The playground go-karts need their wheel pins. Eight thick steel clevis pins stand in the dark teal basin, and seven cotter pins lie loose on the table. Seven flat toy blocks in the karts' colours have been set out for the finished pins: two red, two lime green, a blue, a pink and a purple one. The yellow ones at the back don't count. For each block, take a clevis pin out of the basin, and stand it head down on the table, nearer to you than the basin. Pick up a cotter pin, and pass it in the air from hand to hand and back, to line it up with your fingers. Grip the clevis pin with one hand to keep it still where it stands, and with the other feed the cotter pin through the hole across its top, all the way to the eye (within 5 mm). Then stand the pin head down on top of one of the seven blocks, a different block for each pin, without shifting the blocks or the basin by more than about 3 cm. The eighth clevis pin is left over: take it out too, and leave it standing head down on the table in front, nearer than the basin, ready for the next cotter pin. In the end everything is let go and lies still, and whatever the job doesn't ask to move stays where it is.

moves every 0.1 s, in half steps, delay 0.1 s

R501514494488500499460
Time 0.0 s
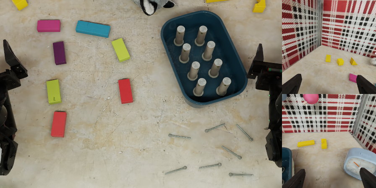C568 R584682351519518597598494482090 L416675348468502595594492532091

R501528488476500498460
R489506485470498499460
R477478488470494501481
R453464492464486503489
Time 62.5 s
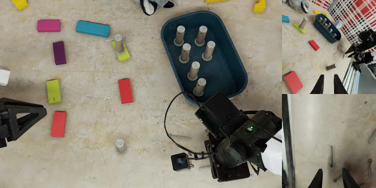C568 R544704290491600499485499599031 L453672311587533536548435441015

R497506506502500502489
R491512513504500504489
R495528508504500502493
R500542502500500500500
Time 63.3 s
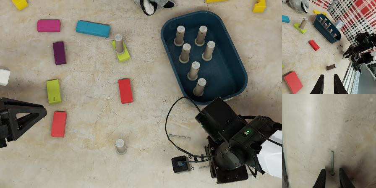C568 R545710290490600500485498599022 L453672311587533536548435441015

R498514500
R500510498
R500508498
R500506498
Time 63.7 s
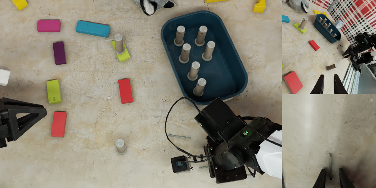C568 R544711291490599501485497599022 L453672311587533536548435441015

R502506498
R502506496
R502506498
hold
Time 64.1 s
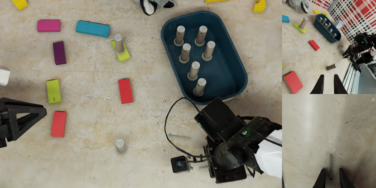C568 R544712291490600501484498599022 L453672311587533536548435441015

hold
hold
hold
R500500498498500500479
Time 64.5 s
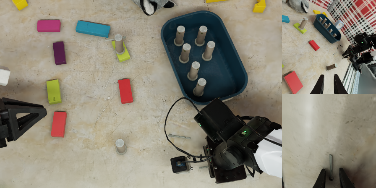C568 R544712291490600500484498599022 L453672311587533536548435441015

R500500498498500500479
R500500500498500500492
hold
hold
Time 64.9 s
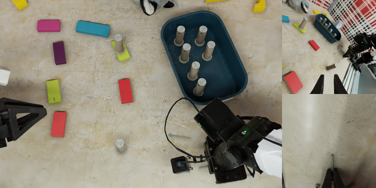C568 R545712290490600500484499599003 L453672311587533536548435441015

hold
R507490491496500496498
R515478483491500493498
R511448489499496494498
R504416502508492499498
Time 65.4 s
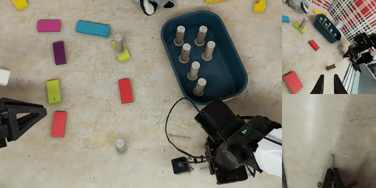C568 R546711289492600497484501599003 L453672311587533536548435441015

R476384528531482513498
R460370544548474522498
R436384550556466525498 L503500512500492500500
R420402553560462525498 L506500524498486500500
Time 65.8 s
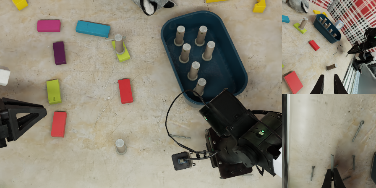C568 R541696294484598512477484596003 L453672311587533536549435441015

R407422558562460525498 L530504518498480502500
R395426569567462531498 L549510512496476504500
R390422575571464536498 L580512497500476502500
R388422576571466538498 L598504498506474498500
